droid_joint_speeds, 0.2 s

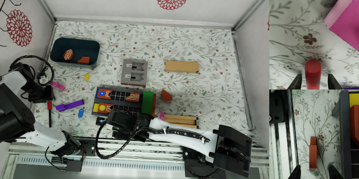R joints 74 104 69 -30 -7 -8, 96 109 75, 1 45 -89, 100 -9 -3, 46. L joints 36 104 59 -50 -3 20, 223 474 19, -8 -2 -100, 25 -97 0, 41. Camera 25 37 800, 34 0 -94, 5 -100 2

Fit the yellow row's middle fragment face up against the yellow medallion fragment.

[0.03, 0.01, -0.06, 0.06, -0.01, 0.03, 0.52, 0.00, 0.00, 0.00, 0.00, 0.00, 0.00, 0.55]
